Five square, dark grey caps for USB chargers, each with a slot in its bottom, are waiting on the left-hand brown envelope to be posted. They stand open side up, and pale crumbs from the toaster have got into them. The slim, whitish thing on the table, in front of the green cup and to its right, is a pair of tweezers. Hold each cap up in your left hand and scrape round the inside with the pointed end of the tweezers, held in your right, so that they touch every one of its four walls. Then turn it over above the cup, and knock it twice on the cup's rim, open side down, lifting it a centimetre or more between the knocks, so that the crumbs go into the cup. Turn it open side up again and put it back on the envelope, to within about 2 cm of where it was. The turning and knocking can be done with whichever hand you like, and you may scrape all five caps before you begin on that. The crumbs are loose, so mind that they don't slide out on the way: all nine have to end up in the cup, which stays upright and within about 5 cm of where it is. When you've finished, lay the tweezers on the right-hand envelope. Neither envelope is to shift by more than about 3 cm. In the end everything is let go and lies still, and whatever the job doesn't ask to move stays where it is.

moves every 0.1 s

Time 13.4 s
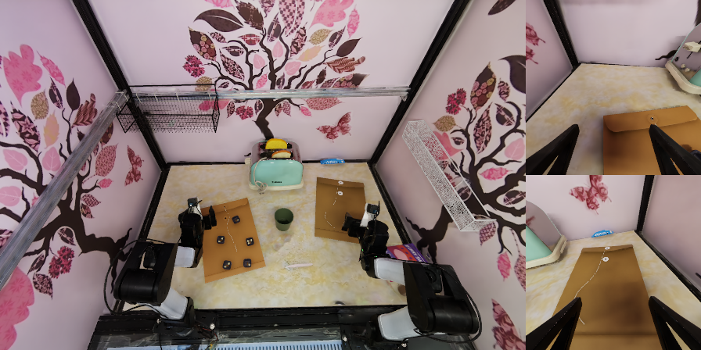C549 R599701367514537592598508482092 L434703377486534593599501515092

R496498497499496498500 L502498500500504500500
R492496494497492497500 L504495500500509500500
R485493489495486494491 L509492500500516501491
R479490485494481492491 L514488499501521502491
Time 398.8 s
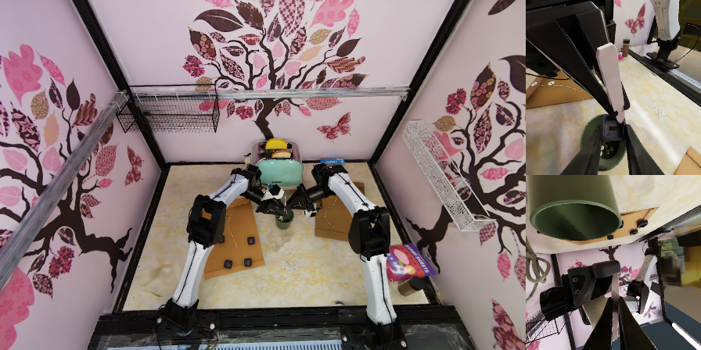C549 R523685367410537477518483403009 L522695369586537464462500408030

R504494511515498505492
R502494514520497506492
R498495515524496507492 L498502498
R495495516525496507492 L499502498
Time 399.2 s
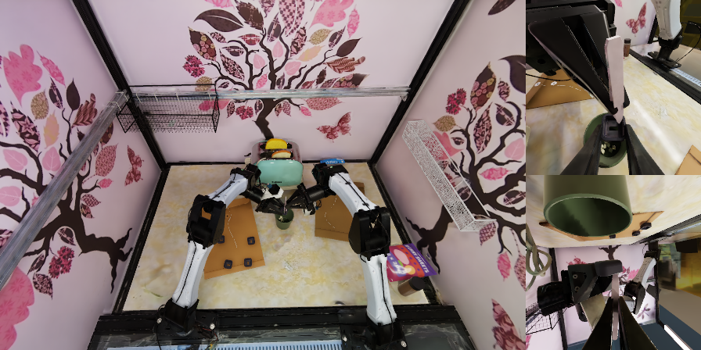C549 R522685368410537478521494402009 L521695370586537465462501407030

R494495515523496506492 L500502496
R493495511519496505492 L502501495
R492495508515497504492 L502501495
R490495506512497503492 L501501496
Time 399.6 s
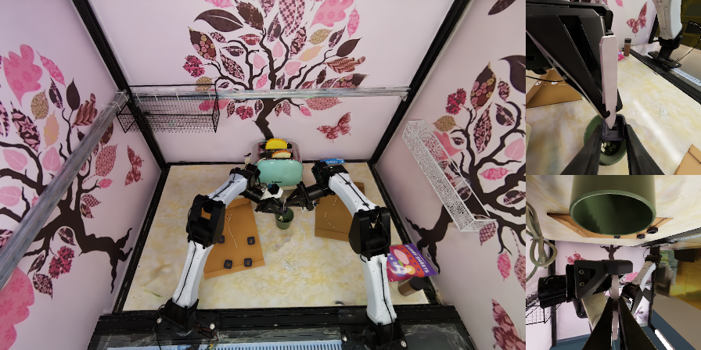C549 R522685370409536480523504403009 L521695370586537466463501407030

R488495504511497503492 L500501497
R490494504510497503492 L500501498
R491494504510497503492 L501501498
R492494504509497503492 L501501498
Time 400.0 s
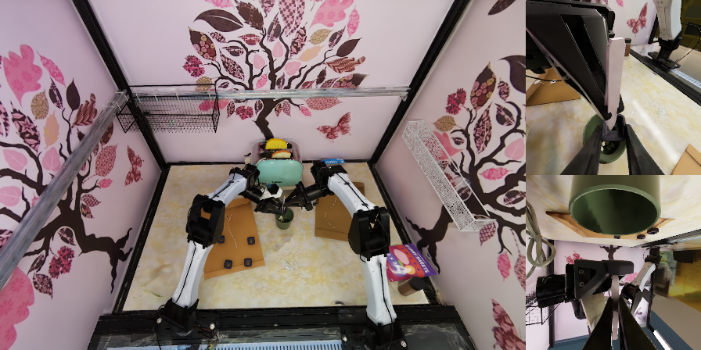C549 R521685370409537480524505403009 L520695370586537465463499407030

R492494504509498503492 L502501499
R492493505509498504492
R493493505509498504492
R493493504508498504492
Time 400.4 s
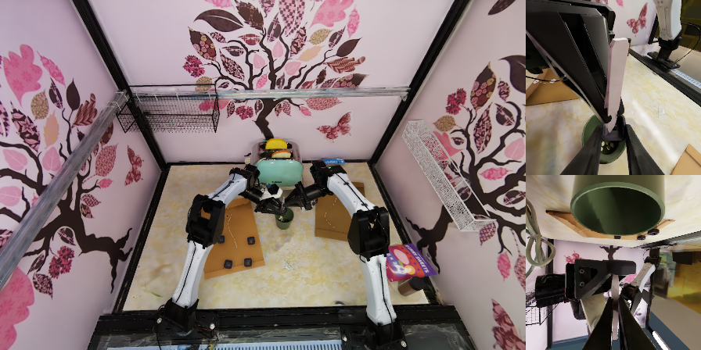C549 R520685370409537480524507403009 L520695370586537465463499407030

R494494504507498503492
R498494503504499503492
R498494503504499503492
R498495502503500503492
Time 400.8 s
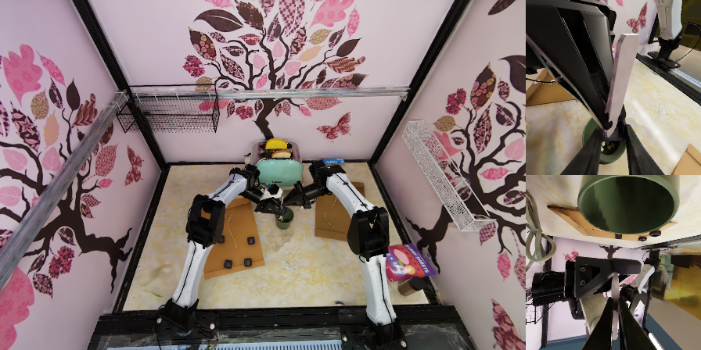C549 R519685371409537480525511404009 L520695370586537465463500407030

R499496502
R499496501
R499496501 L501499498
R499497500 L501500498
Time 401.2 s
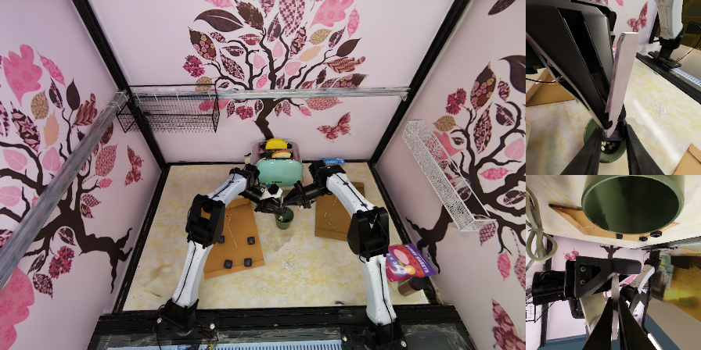C549 R519685371409537481525512404009 L520695370586537466463500407030

R499497500 L501500498
R499497500 L501500498
R499497500 L501499498
R499497500 L501499498
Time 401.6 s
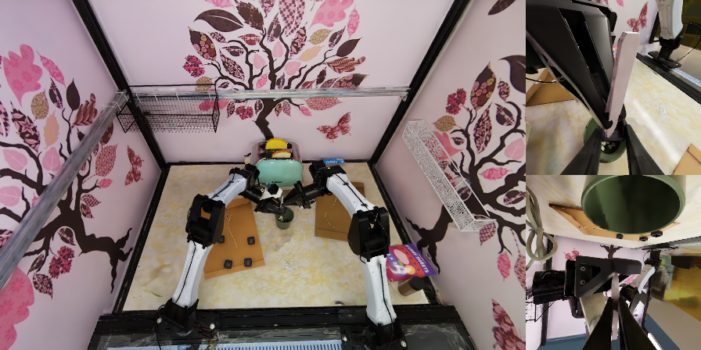C549 R519685371409537481525512404009 L520695370586537466463500407030

R499497501 L501500498
R499497501 L501499498
R499497501
R500497501
R497496498499499501492
R495495496497499501492
R494495493492500500492
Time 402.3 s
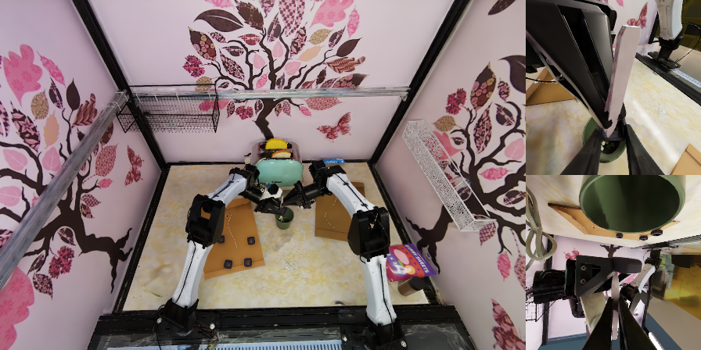C549 R519684371409536481525511404009 L520695370586537465463499407030

R493496490488500499492
R495497487483501497492
R497499484480502495492
R500504486481502495492
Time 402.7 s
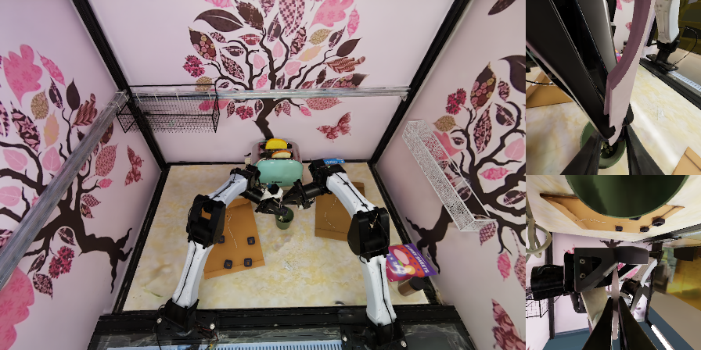C549 R518680370407531480523506403009 L521694369587535464462498407030

R505509488483502493492 L498502503
R508508493487502495492 L497505504502499502490
R511505497491502498492 L497506504502499503490
R511502499493502500492 L497506503502499503490
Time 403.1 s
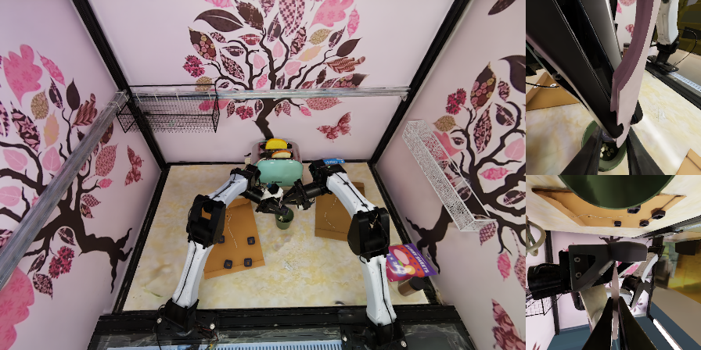C549 R518678370406527479523504403009 L521694369587534464462500407030

R511501500494502501492 L496505502501499503490
R511498501492503503492 L496504502
R511495501491503505492 L496501502
R523498508491506503492 L497500502
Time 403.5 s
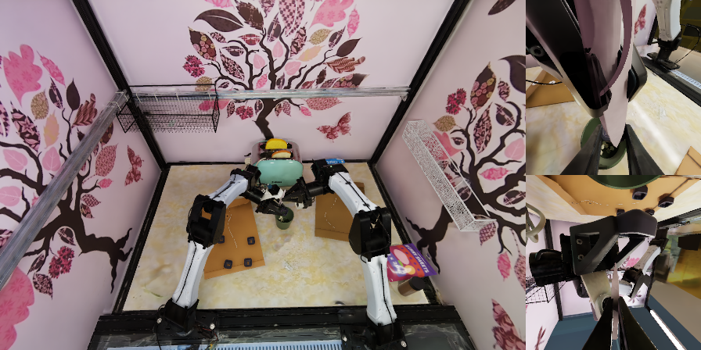C549 R519674371404518480522506403009 L521695369586536465462499407030

R535502515491509500492 L498499501
R533506513491509497492 L498498501
R540511516491510494492 L499496501499496499490
R541514514491510493492 L499494502498493498490
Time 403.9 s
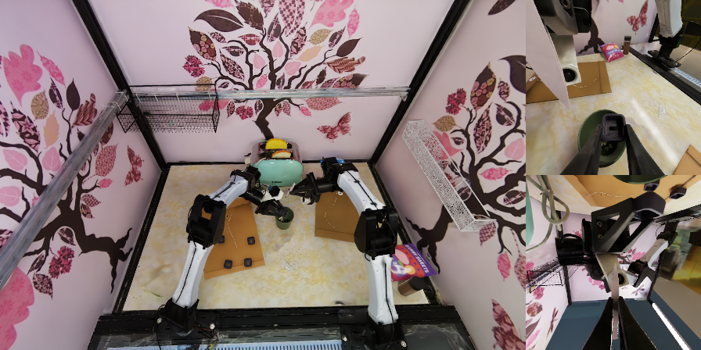C549 R527671376401511487513508401009 L520699368586538465464496407030

R544517514489511492492 L500491503497488498490
R544519514489511492492 L503483508499485497490
R535520509489509491492 L504478512502488496490
R531520506488508491492 L506477515504489496490
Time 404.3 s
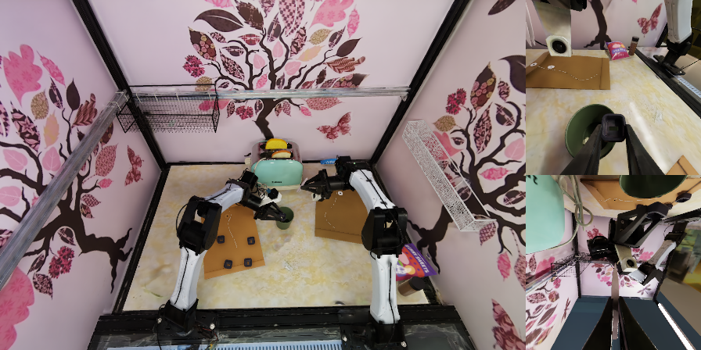C549 R539670382401510497504509401009 L520699367589538473476489404030

R527520504488507492492 L507481514504491496490
R526521502487507492492 L504486509502491497490
R524521501487506492492 L504485509502492497490
R525521501487506492492 L504483509503494497490
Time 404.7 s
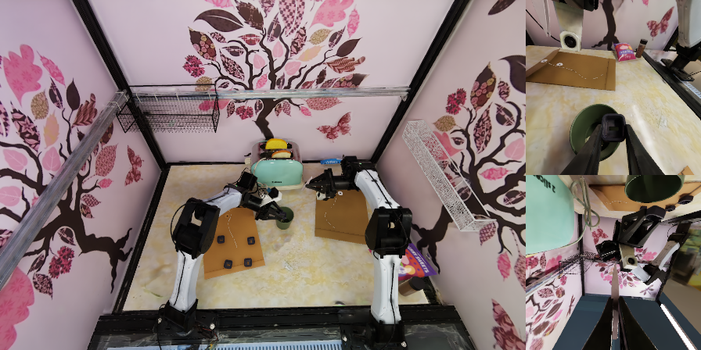C549 R543670383401510501500509400009 L520700368590538480484486402030

R522520501487505492492 L504481509504495497490
R519520500487505492492 L503482507504496497490
R518522500487504492492 L502483505504496497490
R517525500486504492492 L502484505504497497490
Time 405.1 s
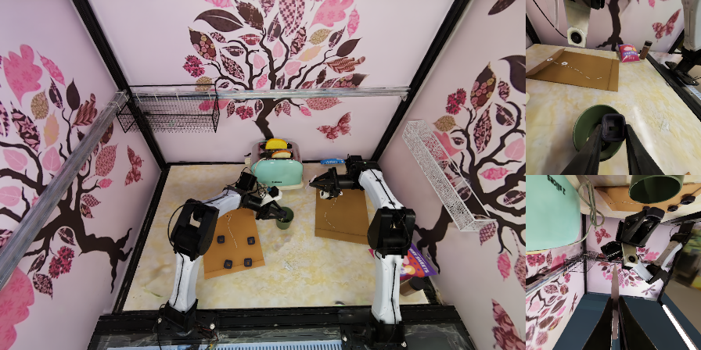C549 R546668384401510504497510401009 L520700368591538484489485402030

R515524499486504492492 L503484506502490497490
R513527499486503492492 L503483506501484498490
R511527498486503492492 L504482507499479498490
R510527497485503492492 L506477514500476498490
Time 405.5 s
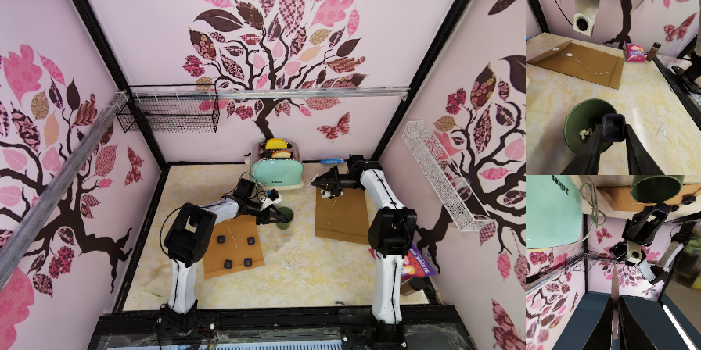C549 R547668385401510505496511401009 L520701366591541494503478403030

R510527498485503492492 L507476518501475497490
R510527497485503492492 L505477519500474497490
R510525497487502492492 L504478518501476497490
R507523497488502493492 L504478518502478497490
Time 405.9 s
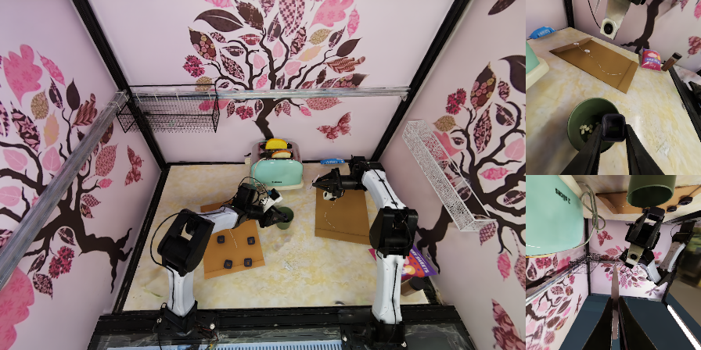C549 R549670385401512506495506400009 L521701366590543510523473407030

R503520497491501494492 L503477517504485496490
R500517499494500495492 L502478515505490496490
R500512500496500497492 L501479513506495496490
R499507500 L501480510507497496490
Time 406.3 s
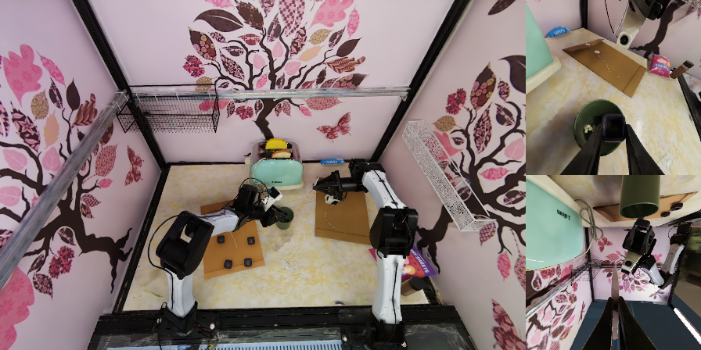C549 R550674384402517506494499400009 L521701369587545519535471411030

R499503501 L501480508507498496490
L501480507507499496490
L501482506506499496490
L501487505505500497490
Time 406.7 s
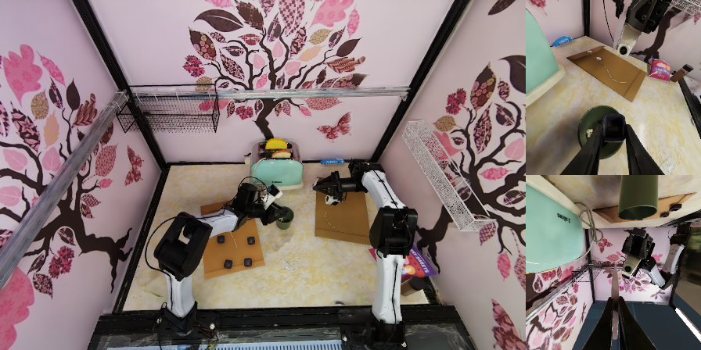C549 R551675384402518506494498400009 L522696370588541522535474410030

L500494503
hold
hold
hold
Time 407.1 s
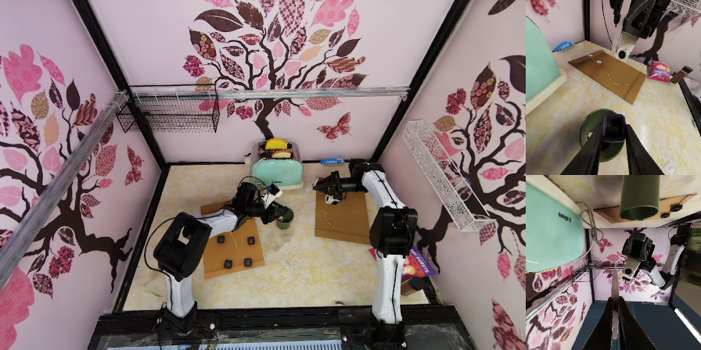C549 R551675384402518506494499400009 L522695370589540523534476409030

hold
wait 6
R506499501503500498492 L500502499478491495490
R511499502506501495492 L501502499457482489490
R514505502510501488492 L500501499439474484490
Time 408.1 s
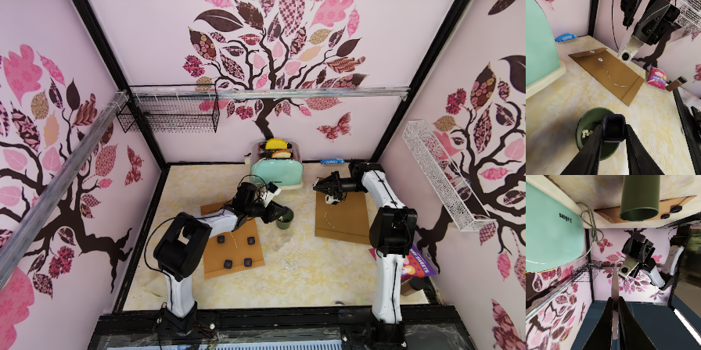C549 R551675384402519506494500400009 L522695371589540523541456420030

R518510502512501481492 L500501499430470482490
R517515500513500475492 L500502500426468481490
R515517498514499472492 L500501499423467480490
R513516496514497470492 L500501499422466480490
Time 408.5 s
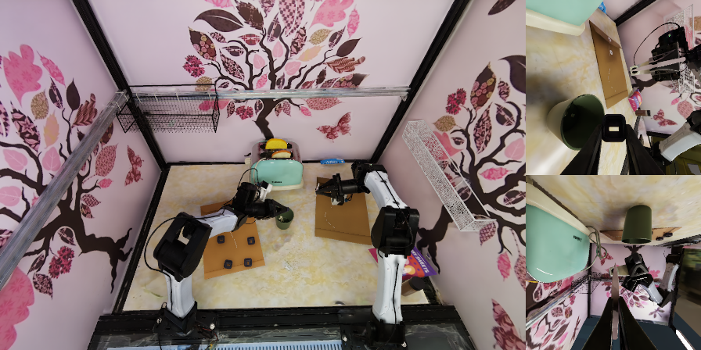C549 R556684384407536508494506400009 L522695371589540523544412481030

R513514496514497469492 L500501499421466480490
R514513497514496469492 L500502500421466480490
R514514496513495469492 L500501500421466480490
R513514496512494468492 L500501501439480483490
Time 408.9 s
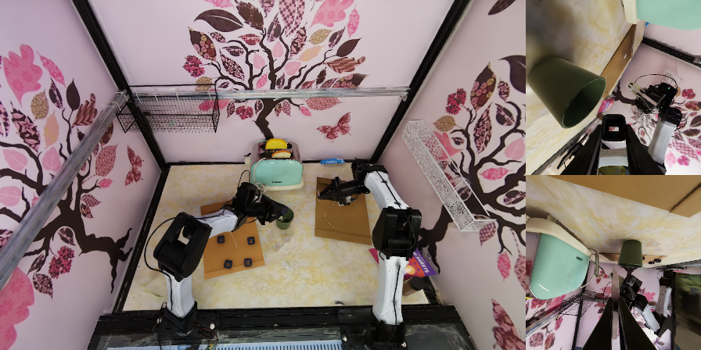C549 R559692383419558508500513401009 L522695370589540523521420556030

R514515496512494468492 L500502501458495486490
R516513497512494468492 L501503502472507488490
R518511498512495468492 L500505505478512489490
R521509500512495468492 L500507502480515490490
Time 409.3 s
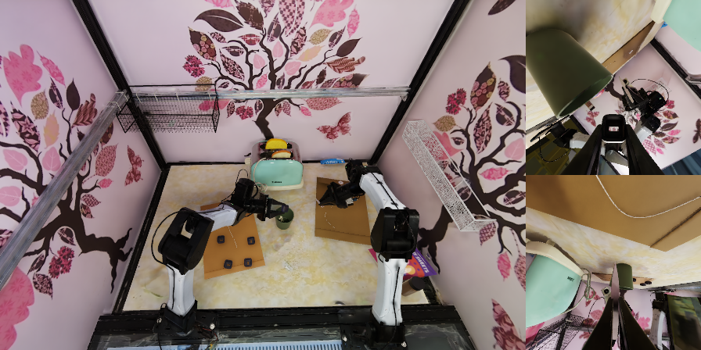C549 R562701380436577505509515402009 L522694372594533511514436575030

R522508501512495468492 L501507497480517490490
R523506503512494468492 L501507496478517491490
R525504503512494467492 L501508495476516493490
R526502504512494467492 L499508495475514495490
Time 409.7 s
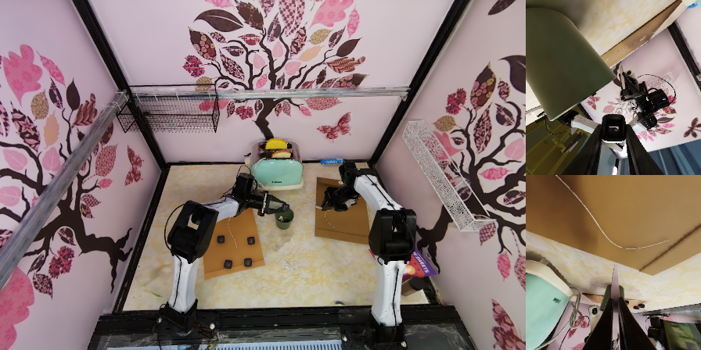C549 R566708379458591505519514403009 L523694373597524492520446582030

R527499504512494467492 L498509494473512497490
R528496505513495467492 L497510489478511498490
R529494506513495467492 L497511485484510499490
R529492507513495467492 L498512478484511500490
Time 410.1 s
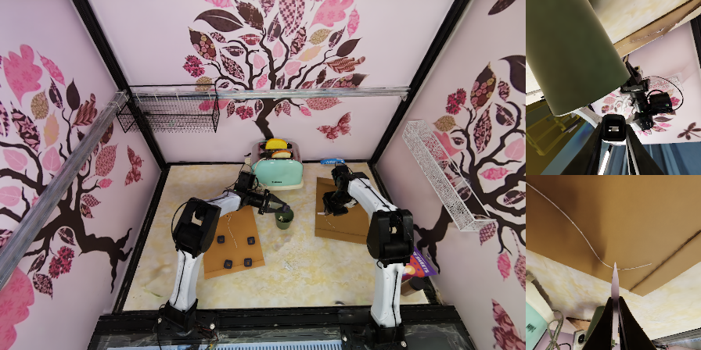C549 R571714376483598507528511405009 L523694371596520479528458586030

R530490509513495467492 L499512475483512500490
R530488509513495467492 L500512477480510501490
R530487509514495467492 L498513478478508503490
R529485509514496468492 L498513479476506504490
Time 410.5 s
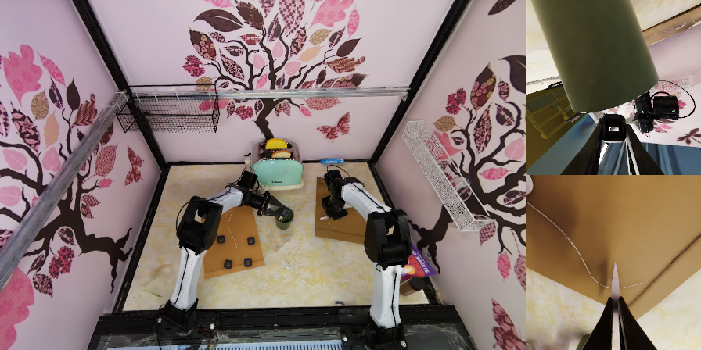C549 R576718375508599510536507407009 L522695368594518470534467588030

R528484510515496469492 L500511480476506504490
R525488512514497472492 L500510482480504503490
R522492512514497476492 L500509486484503502490
R518495511511498482492 L500508489487502502490
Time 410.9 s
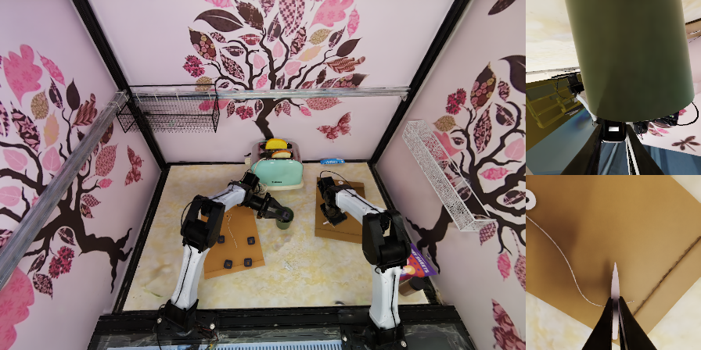C549 R580723374527595515541502409009 L522696365592517465538477590030

R514495511508499486492 L500507492489501501490
R512490512507499489492 L501507494491501501490
R510493511505499491492 L501507494491501500490
R509497508503499491492 L501507495492501500490
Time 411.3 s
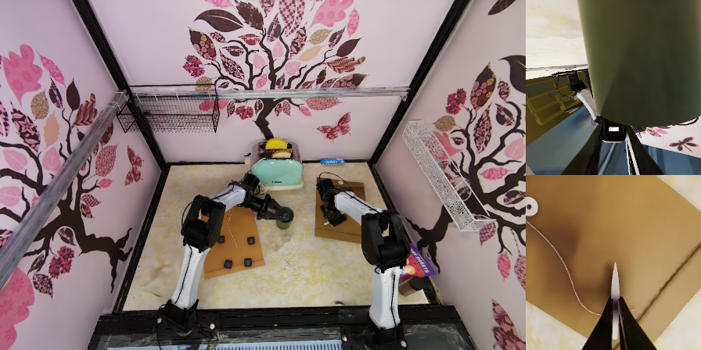C549 R582723374531594517541503409009 L522696364592516464538480590030

R508500505501499492492 L501506496494501501490
R508502504501499492492 L500502498496500501490
R508501505501499492492 L500498500
R508498505502499492492 L500496501
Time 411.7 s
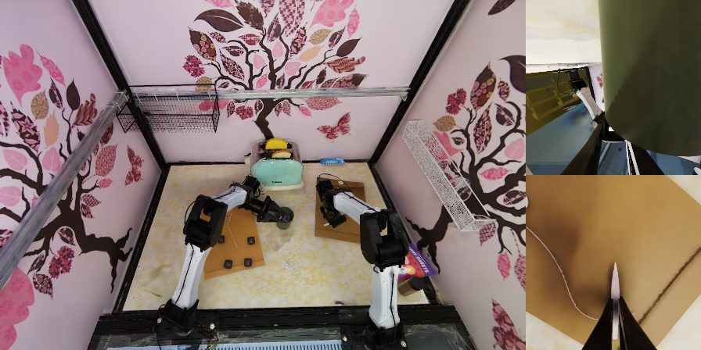C549 R582725374532594516541501409009 L522698363592515463539487591030

R508500505501499492492 L500497501
R508502504501499492492 L500497501
R508502504500499492492 L500497501
R508502504501499493492 L500497501
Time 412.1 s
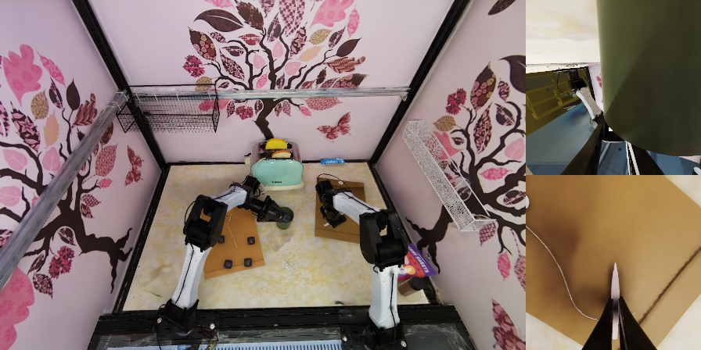C549 R582725374533593516542501409009 L523698363592515463539487591030

R508502504501499493492 L500498500
R508502504501499493492 L499498500
R508502503500499493492 L499498499
R508502503500499493492 L499498499
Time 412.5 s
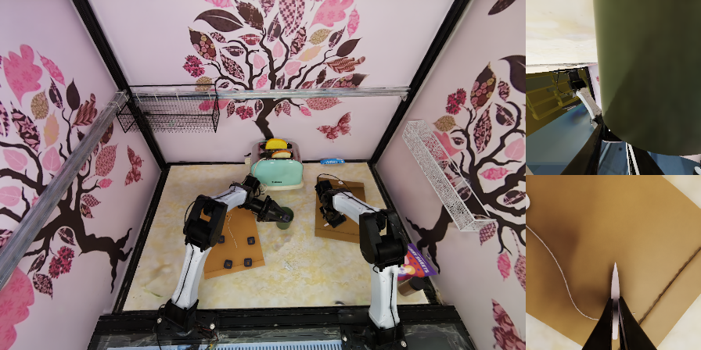C549 R582725374534593516542500409009 L523698363592515463539486591030

R508502503500500494492 L499498499
R507502502500500496492 L499498499
R506502502500500497492 L499498499
R505502502500500497492 L500497500
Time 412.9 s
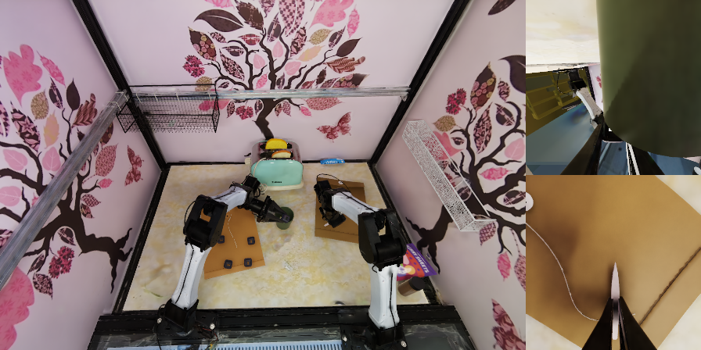C549 R582725374535592516543499410009 L522698363592515463539486591030

R505502502500500497492 L500497500
R505502501 L500498500
R504502501
R504502501
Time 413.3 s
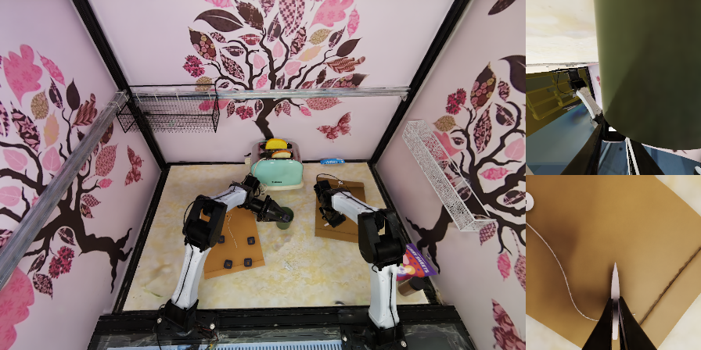C549 R582725375536592516544499410009 L522698363592515463539486591030

R504502501
R504502501
R504502501
R504502501
R504502501
R504502501501501498520 L501505500501500502490
R504502501501501498520 L501509500502500504490
R503497502502501499516 L500518503505499510490
R500493502503501501500 L498527505507498515490
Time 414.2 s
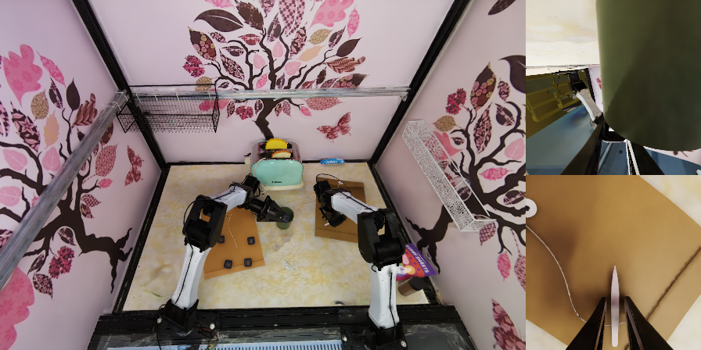C549 R583725375539591517544498410027 L522699363592517464539486591030

R499480504506501503500 L497531506508497518490
R498468506509501503500 L496531507508497518490
R497455508512501504500 L497523505506498514490
R497443510515501505500 L498516504505499509490
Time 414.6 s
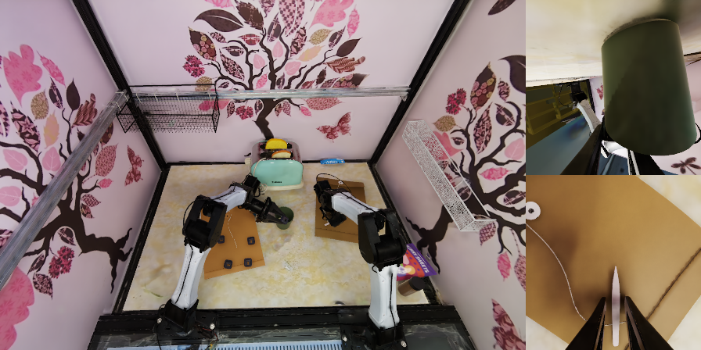C549 R583724376538590519544501410027 L522704364590530467539485591030

R496440510515501505500 L500504500500500501490
R497444509514500505500 L503493497496502493490
R498458505510500504500 L504483495493503487490
R498468503507501503500 L504475493491504483490
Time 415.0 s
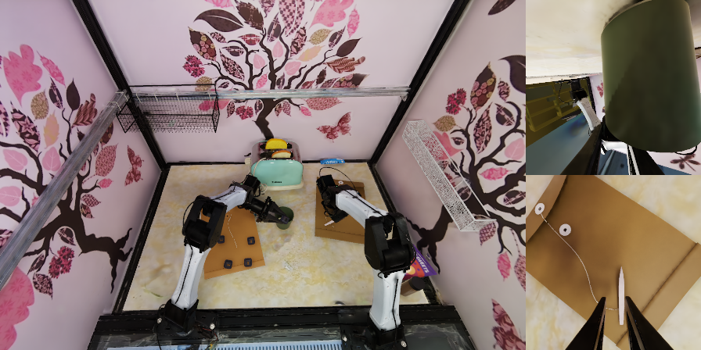C549 R583715378537589526544508410027 L522701363590524465539485591030

R498473502506501503500 L504481495493503486490
R498473502506501503500 L503488498495502490490
R498473503506500503500 L501508503501500502490
R498473502506500503500 L499524506505498511490
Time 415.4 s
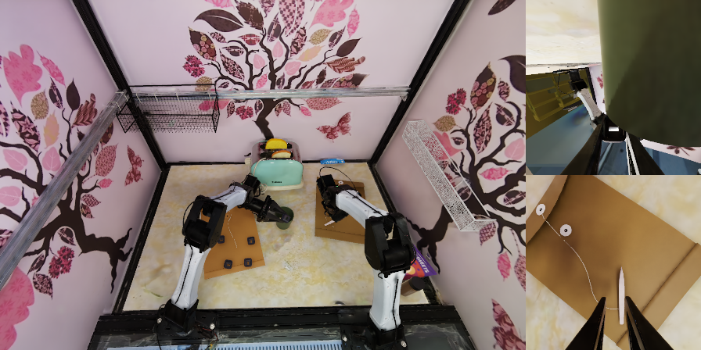C549 R583715378537589527544509410027 L523697362591516463539485591030

R498474503506500503500 L496534509507497517490
R498479502505500503500 L495539511508496521490
R499489501503500502500 L495532508506497516490
R499498500 L497523506504498511490
